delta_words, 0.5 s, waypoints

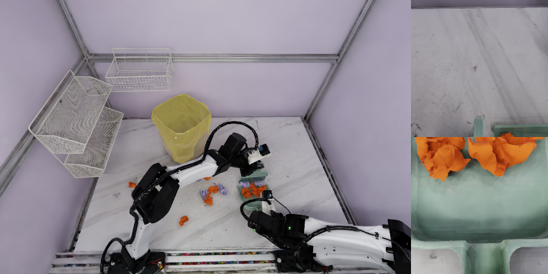R 239 844 288, -4 80 60, 100 0 6, 24. L 234 724 448, 86 50 13, 11 8 -99, 8. Camera 893, 1 77 63, 100 -1 0

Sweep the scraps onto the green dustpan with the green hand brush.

R right 0 close 24 L left 1 up 8 near 52 tipnear 7 cw 2 close 8
